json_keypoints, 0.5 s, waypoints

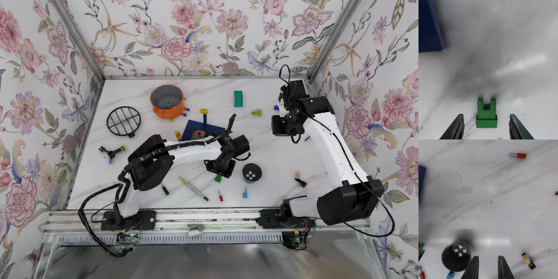R 272 -264 212, 31 0 -95, 1 -100 0, 19. L 184 -49 34, 3 -1 -100, -37 -93 0, 45. Camera -159 4 903, 50 -1 -87, -1 -100 0
{"right": {"points": [235.1, -264.2, 326.5, 271.8, -244.2, 212.3, 272.1, -283.5, 212.3]}, "left": {"points": [181.1, -47.8, 153.7, 172.3, -79.7, 33.8, 196.7, -19.0, 33.7]}}

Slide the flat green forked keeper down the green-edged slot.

{"right": {"points": [235.6, -264.7, 326.7, 271.9, -244.1, 212.5, 272.0, -283.7, 212.2]}, "left": {"points": [184.7, -50.0, 132.5, 174.8, -81.0, 12.4, 199.3, -20.2, 12.6]}}
